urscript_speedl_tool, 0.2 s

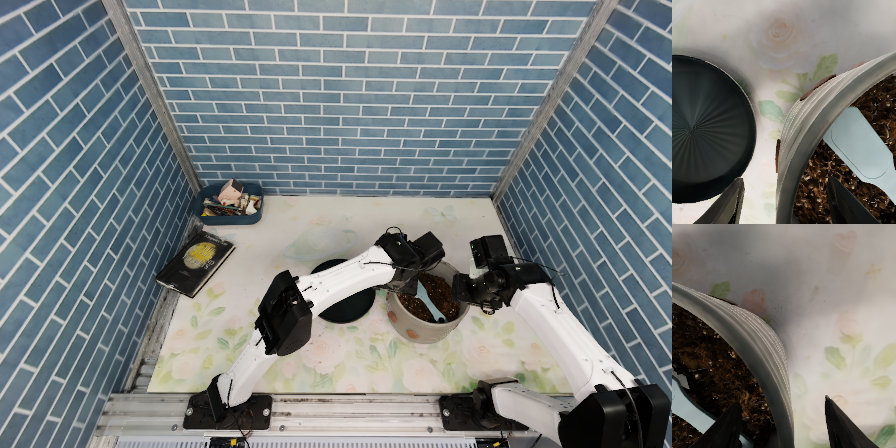R 350 737 376, 3 94 34, 98 3 -19, 61. L 165 741 411, 11 94 32, 98 -4 -21, 61. Camera 889, 1 77 64, 100 -2 0

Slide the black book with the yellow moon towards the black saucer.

speedl(in_tool([0.000, 0.000, 0.000, 0.00, 0.00, 0.00]), a=5) # right
rq_move(87) # right
speedl(in_tool([0.012, -0.009, -0.015, 0.05, 0.04, 0.01]), a=5) # left
rq_move(86) # left
